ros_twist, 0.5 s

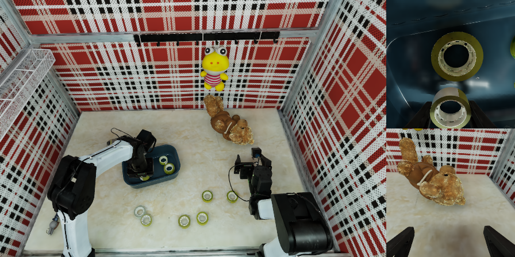R 383 -299 113, 97 -4 -24, -3 -100 4, 86. L 354 151 29, 5 0 -100, 12 -99 0, 44. Camera -101 -70 904, 63 1 -78, -1 -100 -1

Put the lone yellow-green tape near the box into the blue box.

right_twist: {linear: {x: 0.000, y: 0.000, z: 0.000}, angular: {x: 0.00, y: 0.00, z: 0.00}}
right_gripper: {position: 0.086}
left_twist: {linear: {x: 0.002, y: 0.000, z: 0.002}, angular: {x: 0.00, y: 0.00, z: 0.00}}
left_gripper: {position: 0.027}
